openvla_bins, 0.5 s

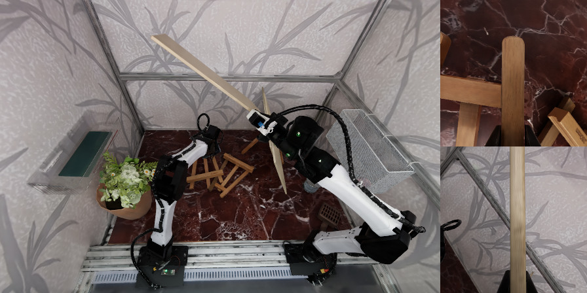R 123 -111 611, -51 -69 52, 60 -72 -35, 8. L -50 31 1005, 4 17 99, 93 -36 2, 18. Camera 876, 2 -65 -76

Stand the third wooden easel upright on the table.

128 128 128 128 128 128 0 139 102 107 150 144 134 1
